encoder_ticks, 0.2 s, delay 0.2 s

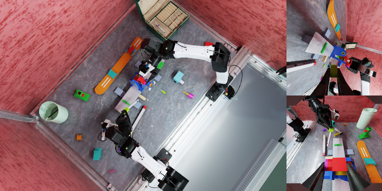R joints 24 111 90 -38 -56 -53, 355 4 185, -7 87 -49, 100 7 -2, 47. L joints 4 70 39 -14 44 -66, 315 203 155, 55 -66 -51, 44 -28 85, 14. Camera 149 255 1323, 13 -16 -98, -77 -64 0
2319,3307,3072,1611,1407,1448,47,2089,2839,2497,1887,2552,1300,14

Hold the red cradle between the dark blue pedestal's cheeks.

2319,3307,3072,1612,1407,1448,2,2061,2968,2611,1824,2536,1078,0
